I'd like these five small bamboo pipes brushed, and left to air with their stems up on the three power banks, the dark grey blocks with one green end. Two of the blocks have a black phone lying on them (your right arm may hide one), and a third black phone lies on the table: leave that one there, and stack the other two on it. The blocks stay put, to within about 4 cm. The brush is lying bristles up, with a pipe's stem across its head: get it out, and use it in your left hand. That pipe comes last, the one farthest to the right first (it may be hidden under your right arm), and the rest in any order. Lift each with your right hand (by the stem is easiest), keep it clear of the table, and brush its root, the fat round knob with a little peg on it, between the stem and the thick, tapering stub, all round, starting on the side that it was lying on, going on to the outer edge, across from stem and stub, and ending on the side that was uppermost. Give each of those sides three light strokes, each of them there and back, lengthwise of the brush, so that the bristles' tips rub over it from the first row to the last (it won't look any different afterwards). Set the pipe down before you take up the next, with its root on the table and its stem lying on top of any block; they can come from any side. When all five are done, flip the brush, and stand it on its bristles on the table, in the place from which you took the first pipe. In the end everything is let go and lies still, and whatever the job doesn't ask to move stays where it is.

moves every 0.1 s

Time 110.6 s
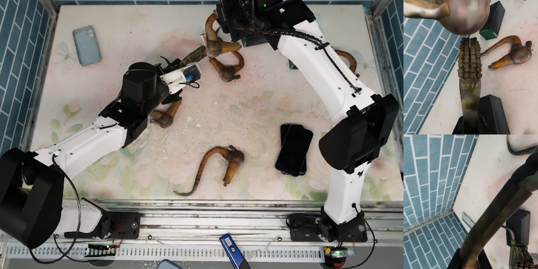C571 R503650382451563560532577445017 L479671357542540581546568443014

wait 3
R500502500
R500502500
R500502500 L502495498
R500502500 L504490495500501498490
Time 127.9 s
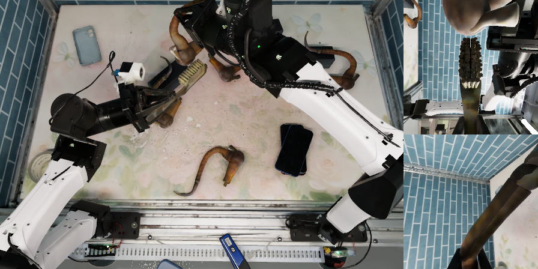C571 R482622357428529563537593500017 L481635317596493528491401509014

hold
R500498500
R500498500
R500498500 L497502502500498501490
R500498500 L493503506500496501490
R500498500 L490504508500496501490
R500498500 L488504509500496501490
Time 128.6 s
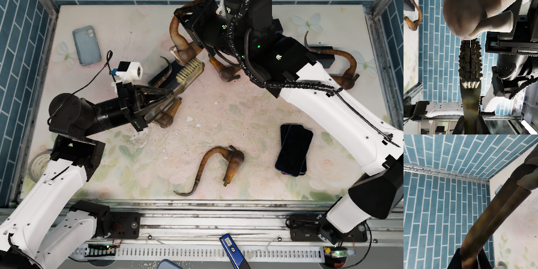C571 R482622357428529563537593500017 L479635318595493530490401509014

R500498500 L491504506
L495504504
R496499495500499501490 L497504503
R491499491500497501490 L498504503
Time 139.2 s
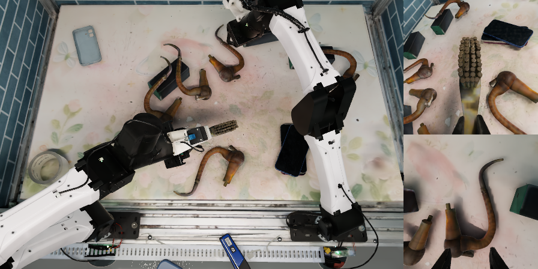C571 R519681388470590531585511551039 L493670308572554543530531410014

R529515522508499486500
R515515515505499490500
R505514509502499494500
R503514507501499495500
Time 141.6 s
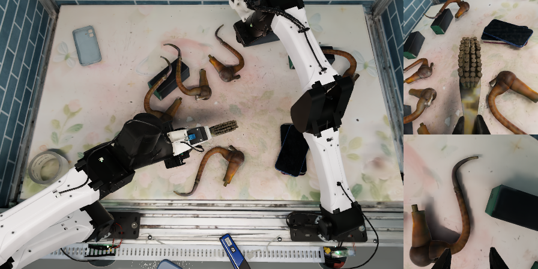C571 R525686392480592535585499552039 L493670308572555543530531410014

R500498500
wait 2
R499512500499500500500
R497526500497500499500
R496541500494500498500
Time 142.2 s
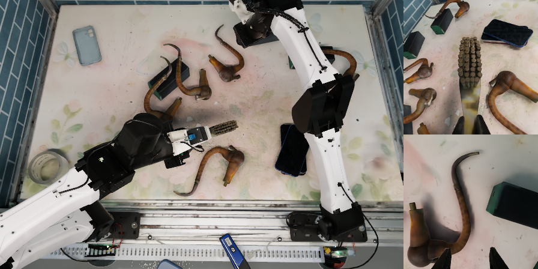C571 R525688392481592534585499553039 L493670308572555543530531410014

R494551501493500498500
R494559501492500497500
R495568499490500497500
R497565498491501497493
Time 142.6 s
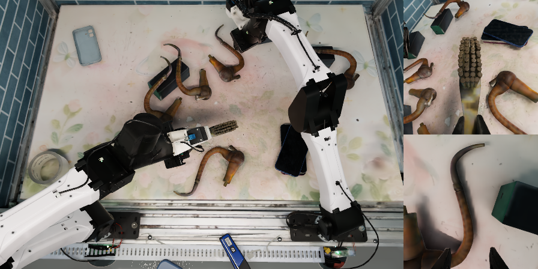C571 R524696392482593530585500553038 L493670308572555543530531410014

R499556498493501498493
R499546498494501498500
R499538499496501499500
R499532500497501499500
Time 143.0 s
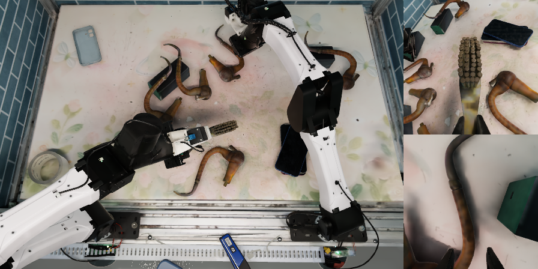C571 R524703392482594529585500553033 L493670308572555543530531410014

R499532498496501499500
R500526497496501499500
R500524498496501499500
R500525496495501499500
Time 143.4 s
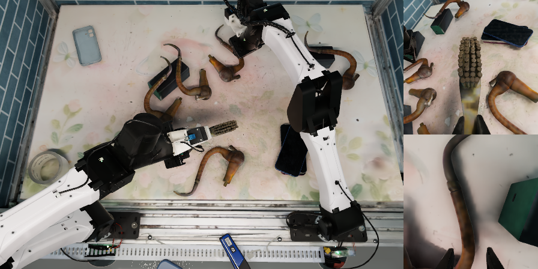C571 R524704393482594529585500553033 L493670308572555543530531410014

R500525496495501499500
R500524496495500498500
R500521496496500499500
R500511497
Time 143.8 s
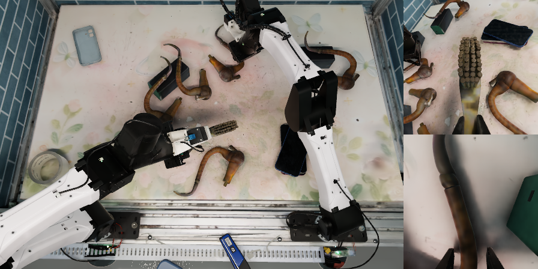C571 R524710392484595525585501552033 L493670308572555543530531410014

hold
R499497500
R499497500
R499497500
R499497500
R500497500
R500497500
R500497500
R500497500
R500497500
R500497500
R500497500
R500497500
R500498500
R500498500
R500498500
R500498500500500500467
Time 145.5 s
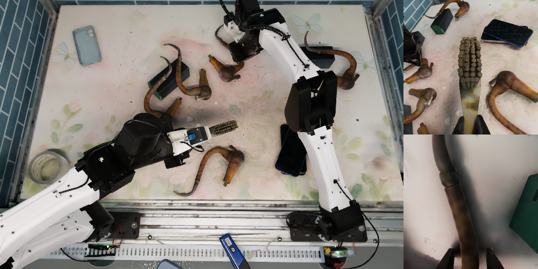C571 R524711391483595525585502552025 L493670308572555543530531410014

R500498500500500500467
R501498500500500499483
R501498501501500500483
R501498501501500500483
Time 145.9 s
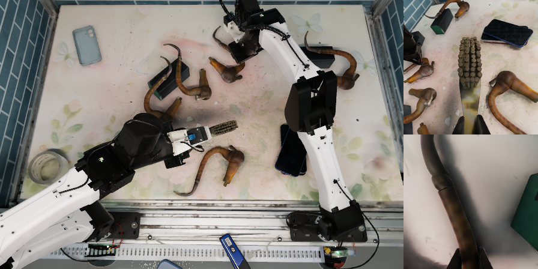C571 R524711391483595524585502552018 L493670308572555543530531410014

R501498501
R501498501
R501498501
R501498501
R501498501
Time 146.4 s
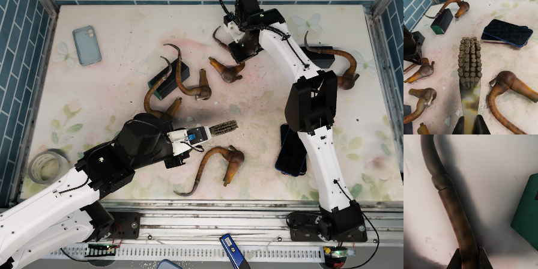C571 R524711391483595525585502552018 L493670308572555543530531410014

R501498501
R501498501
R501498501
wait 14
R499490500501500500490 L500505519498495499490
R500481500503500501490 L499511538497490498490
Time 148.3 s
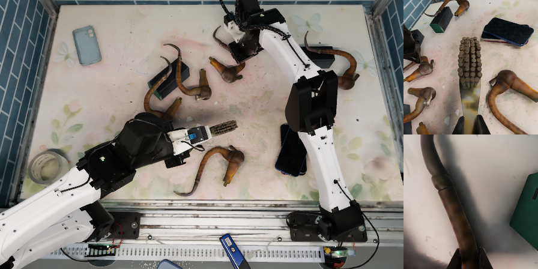C571 R524710391483595525585501552018 L492673310570557543531530410014

R499462501505500502490 L494517562496485496490
R499446502508500503490 L491513576498482492490
R496432500510500504490 L488506582502481489490
R494425496512500505490 L487502582505482487490
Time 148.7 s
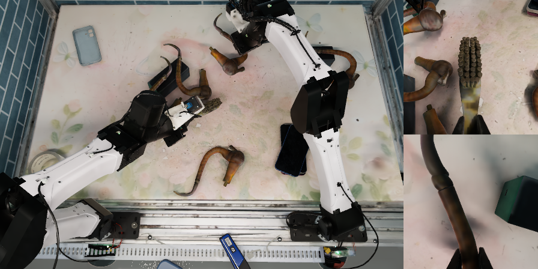C571 R524694391481593532585500552018 L485688330557564551551521417014

R490423490511500506490 L490494568507487487490
R485427485510500506490 L493490554508491488490
R480452481506500504490 L502480534509496490490
R477475480502500503490 L507476522508500491490
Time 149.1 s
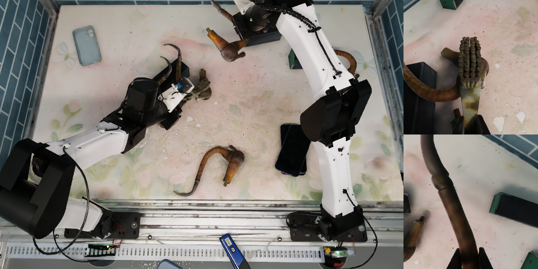C571 R520669387475586543585498553018 L480693344553561559562519424014

R475502482 L509475515507502493490
R476520484496502500490 L508478512506502494490
R479526491497503499490 L507481511505502495490
R481521498499503500490 L506483510505501495490
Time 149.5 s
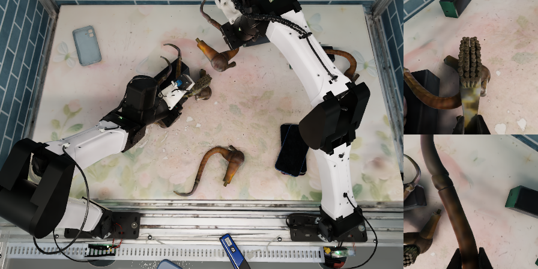C571 R513671379475589539584499555018 L481690345555558560562519424014

R488513503501503501490 L505485508504501496490
R493508506502503502490 L504491505503501498490
R496506508502503502490 L502497502
R496503507502502502490
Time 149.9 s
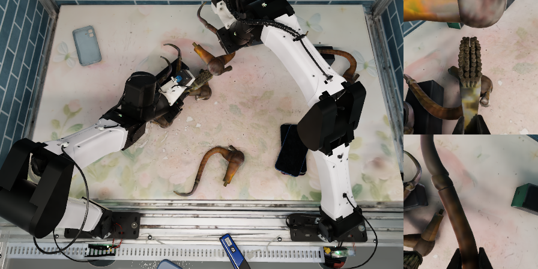C571 R512674379476589539584499554018 L482687347558554561562519424014

R496500507502502502490
R496500507502501502490
R496501506
R497501505
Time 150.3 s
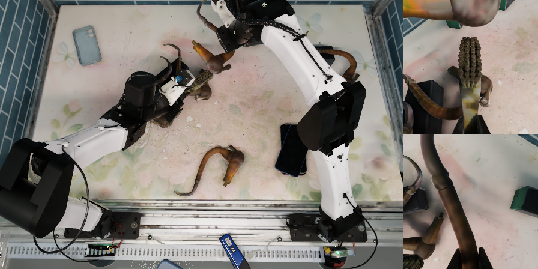C571 R511673380475588540585500553018 L483687347558554561562519424014

R498502503
R499503502
R499503501
R499503501
R500503501
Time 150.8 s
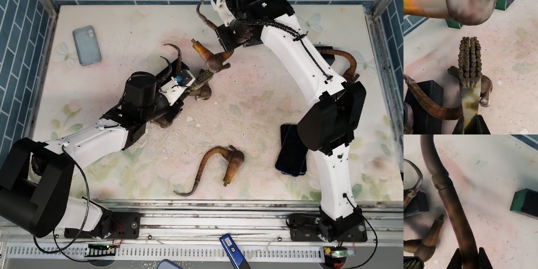C571 R511673380475587541585500553018 L483687347558554561562519424014

R500504500
R500506500
R500506500
R500506500
R500506500
R501506499
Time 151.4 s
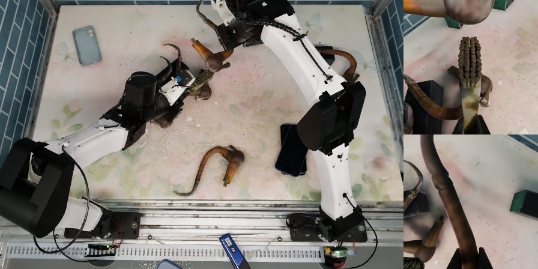C571 R511673381475587542585500553018 L483687347558554561562519424014

R501505499
R501503499
R501502499
R501502499
R500502499
R501502499
R500502499 L502492500500500499490
R500502499 L505485499501500498490
R500502499 L506482499
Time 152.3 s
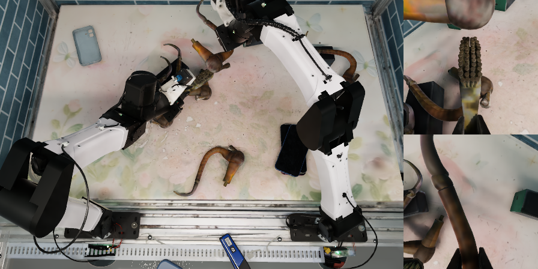C571 R511673381475588541585500553018 L483686348558554561562520424014

L505480497
L503482496
L502485496
R495501496 L502488496
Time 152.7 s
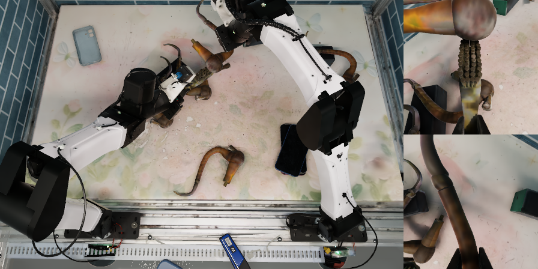C571 R511674381475588541585500553018 L483684348558553562562520424014

R489501493500498500490 L502491496
R476501485500495500490 L503490497
R465501478500492500490 L503490498
R465500478500492500490 L501493499
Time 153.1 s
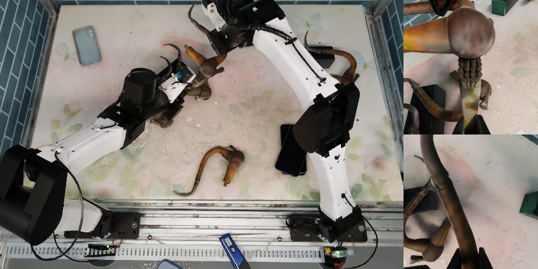C571 R504674377473588540582499557018 L483683347558554561563519424014

R470500481500493500490 L501495501
R491500494500498500490 L501495501
R508500506500502500490 L502495502
R525499516500506500490 L502495502
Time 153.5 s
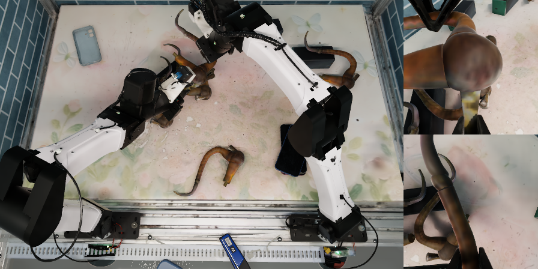C571 R499674373471588538579499561018 L483682347557554561563519425014

R537499524500509500490 L502495501
R538499524500509500490 L502495501
R533499520500508500490 L502496501
R511499507501503500490 L502496501
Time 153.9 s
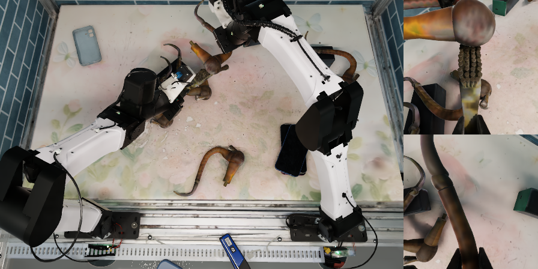C571 R510674380475588540585500553018 L483682347557554562563519425014

R493499497501499500490 L502496501
R474499486501494500490 L502496501
R462499478501491500490 L502496501
R461499477501491501490 L502496501
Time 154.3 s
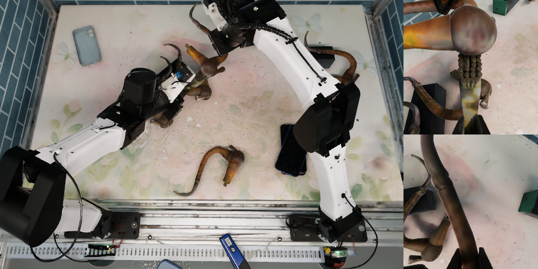C571 R504674377474588540582499557018 L483682347557554562563519425014

R468499480501492501490 L502496501
R490499494500497501490 L502496501
R507499505500502500490 L501496501
R523499515500505500490 L501496501
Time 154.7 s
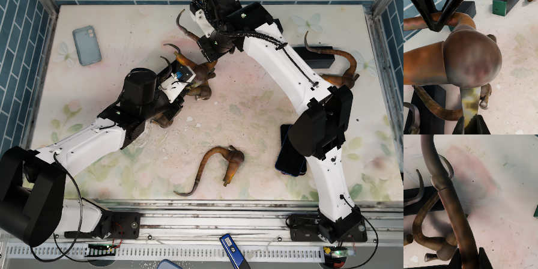C571 R499674373471588538580500560018 L483682347557554562563519425014

R535498522500508500490 L501496501
R538498524501509500490 L501497501
R536498522501508499490 L500497500
R516499509501504499490
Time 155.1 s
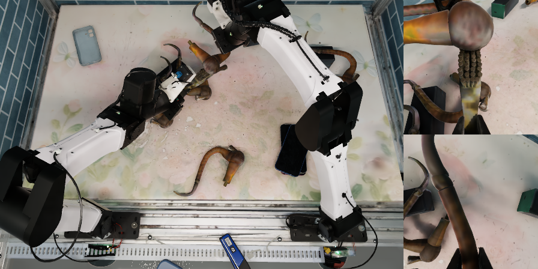C571 R509674379473588540585502553018 L484681347558553562563519424014

R496499498501499499490
R479499488502495498490
R466499480502492498490
R463499477501491499490
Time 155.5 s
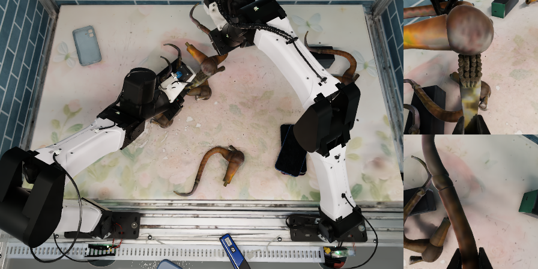C571 R504674377473588540583500556017 L483681347558553562563519425014

R468499479501492500490
R490499493501497500490
R508499505500501500490
R524499515500505500490
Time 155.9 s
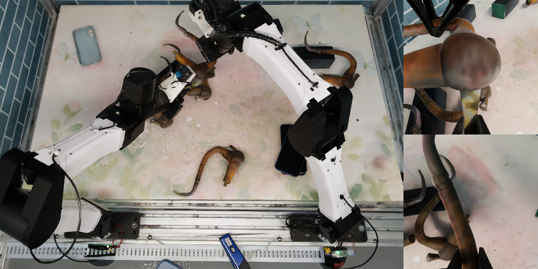C571 R498674373471588538580501560017 L483681347558553562563519425014

R537499523501508500490
R540499525501509499490
R537499522501508498490
R517495514502502501490 L502505501498500497490
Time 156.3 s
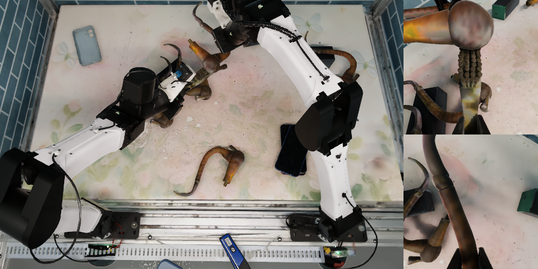C571 R509674379473588540585502553017 L483680347558552562563519425014

R499491507503497505490 L505509501497501493490
R482478509508489515490 L509514495488501484490
R471465514512483525490 L514520488479502475490
R467453514517477533490 L517515479469503468490
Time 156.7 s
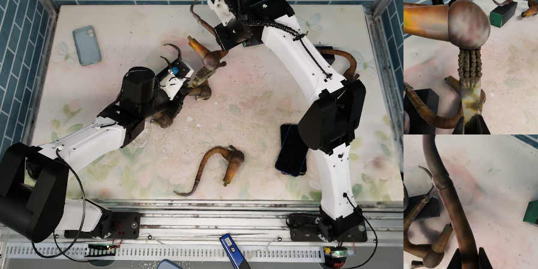C571 R506674382460583539580511559017 L485681347565549558565503424014

R465438513523472539490 L520509472462504464490
R468430506528468541490 L521500465456505463490
R468425501533465542490 L521494462452505463490
R473430490535463538490 L518493459450506467490
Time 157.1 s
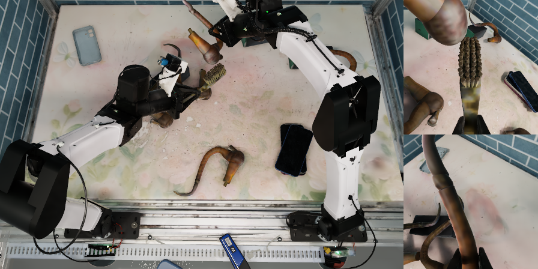C571 R500669385427558536558525578017 L492676340584538540554455429014

R477431481536463536490 L514493458448507472490
R487437475533468530490 L508496463454507480490
R495442473530473524490 L503499469461506486490
R501448474525481518490 L499505480470504493490
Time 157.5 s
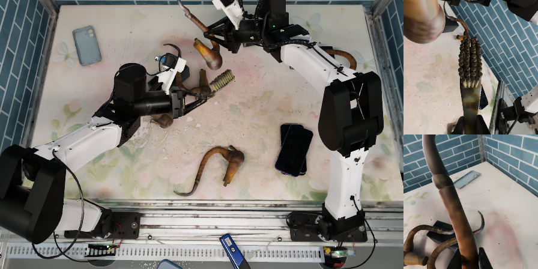C571 R496666381408532523531521593017 L496668332594528522535423446014

R504454476520486513490 L496509488477502497490
R504459479515491509490 L494513494482500500490
R504463483512493507490 L493517495484499502490
R504465487511495506490 L493520494486499503490
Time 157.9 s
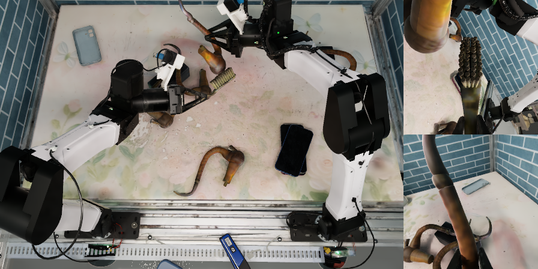C571 R497664377405525519523516596017 L496665332595524519530419451014

R503467490510496505490 L494522494487499504490
R503469492509497504490 L494523494487499504490
R503469492508497504490 L494523494487499504490
R503469492508497504490 L494523494487499504490
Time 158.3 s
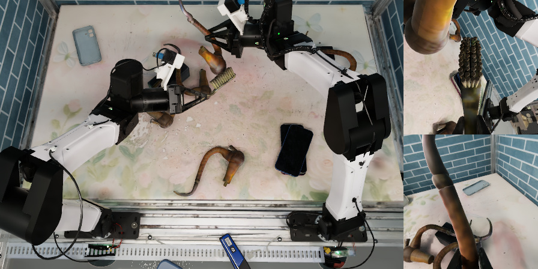C571 R497663377405524519523515596017 L496665332595524518530418451014

R503469492508497504490 L495524494488499504490
R503472493507497503490 L495523494489499504490
R502480496505498502490 L496521494490500504490
R501493498 L497519495491500503490
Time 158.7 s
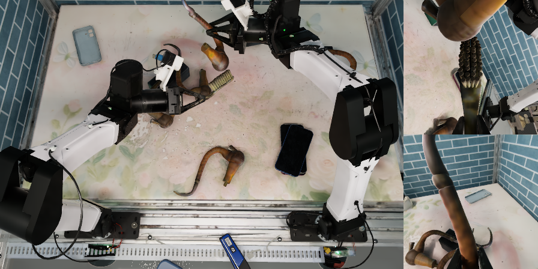C571 R498655375404520518520508598017 L495667331595527518532416456014

R499503501 L498516496493500503490
R499506502 L499512497496500502490
R500506502 L500510497497500501490
R499505502 L500506499
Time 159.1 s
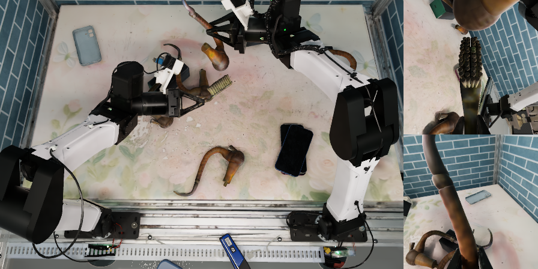C571 R498654374403519517519508598017 L494670330594530516534414461014

R499505502 L501502500
R500505502
R500505502 L501497501
R500505502 L501497501
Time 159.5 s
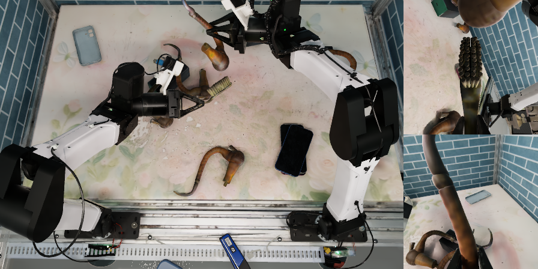C571 R498655374403519517519508598017 L494671330594530516534414461014

R500505502 L501497501
R500504502 L501498501
R499504502 L501498501
R499503502 L501498501
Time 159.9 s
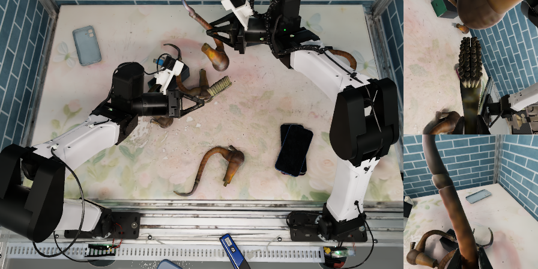C571 R498655374404520517519508598017 L494671330594530516534414461014

R499503502
R500502501
hold
hold
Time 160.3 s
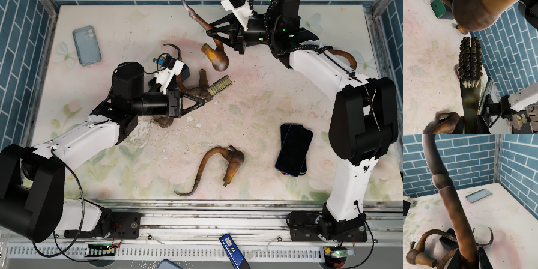C571 R498656375404520517519509598017 L494671330594529517534414460014

hold
L501496505
L502492509501499500490
L500490511
L498488512
L497490509
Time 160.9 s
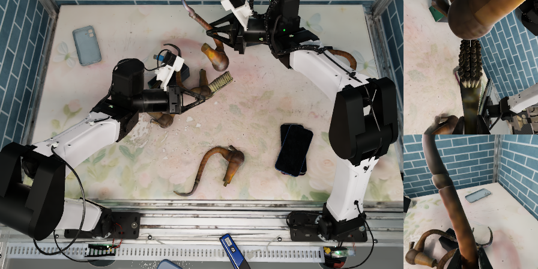C571 R498656375404520518520509598017 L495669332594528517533415459014

L497494507
R494499496500499500490 L498497504
R489499492500497500490 L498497503
R476499482500494500490 L498496503
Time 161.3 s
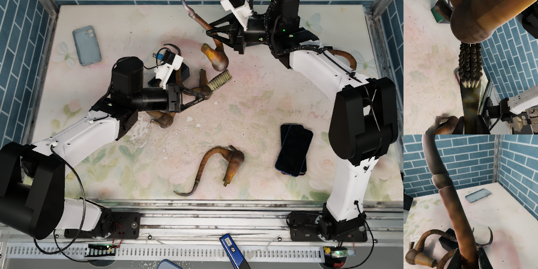C571 R497656374404520517519509598017 L494669333594529518534415460014

R464499472500491500490 L498496503
R462499470500490500490 L499496503
R468499473500491501490 L499497502
R490499491500497501490 L499498502
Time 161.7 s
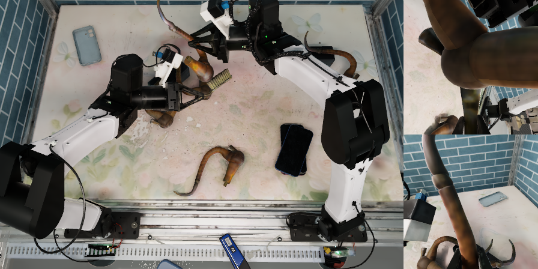C571 R485656366402520508510508599017 L494668333594529517534414461014

R507500505500501500490 L499498502
R526500519500506500490 L500498502
R538500528499509500490 L500499502
R538501527499509500490 L499499501
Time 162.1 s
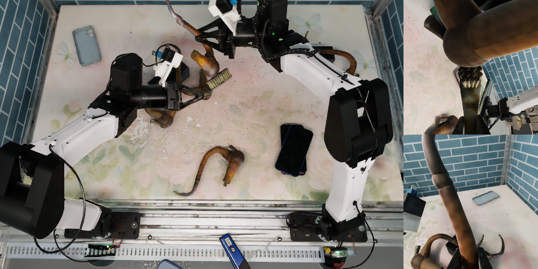C571 R493655372403520515516508598017 L494667334594529517533415460014

R532501521499507500490
R508501503499501500490
R490501490499496500490
R471501476499492500490
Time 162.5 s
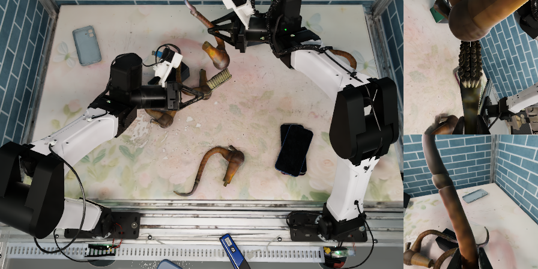C571 R498655375404520519521508597017 L494668334594529517533414460014

R460501467499489500490
R461501467499489500490
R469501472499491500490
R492501490499497500490
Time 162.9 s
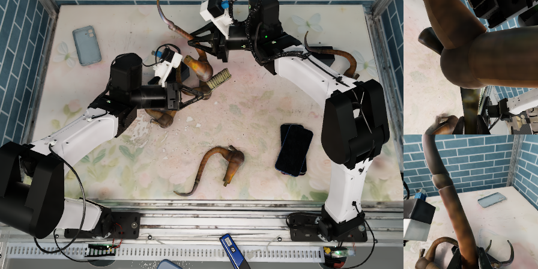C571 R485655366402520509511507599017 L494668334594529517534415460014

R508501503499501500490 L500499501
R526501517498505500490
R538501526499508500490
R538501525499508500490
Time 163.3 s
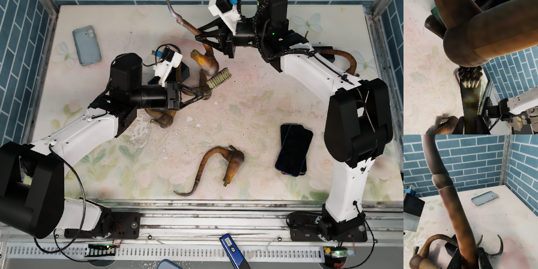C571 R493655372403520516517507598017 L494667334594529517534415460014

R532501519498506500490
R508502502498500500490
R490502489498496500490
R472501475498491500490
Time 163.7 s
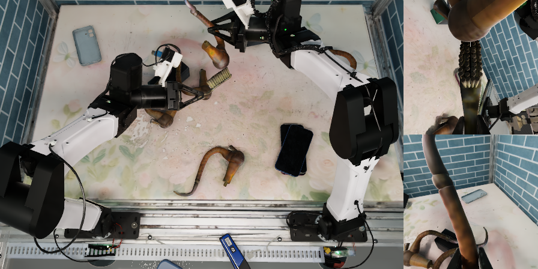C571 R498655376404520520522507597017 L494667334594529517534415460014

R460501466499488500490
R461501466499488500490
R468501470499490500490
R491501488498495500490
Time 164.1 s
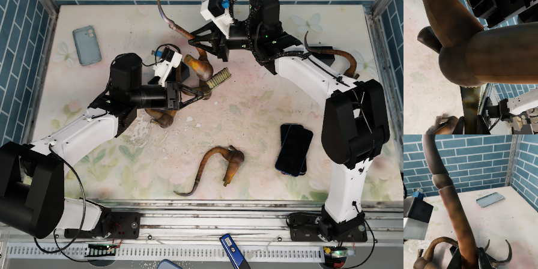C571 R486655367403520510512507599017 L494667334594529517534415460014

R508501501498500500490
R525501515498504500490 L500499500
R538501525498507500490 L499499500
R538501524498507501490
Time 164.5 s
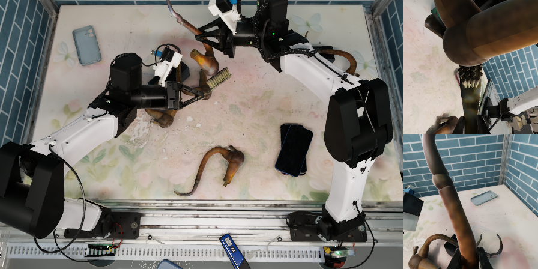C571 R493656372403520516518507598017 L494668334594529517534415460014

R531501518498505501490
R514501510495505500490 L503499495499499498490
R502502506491505500490 L506499491498498496490
R496497514484515502490 L501495478493496493490
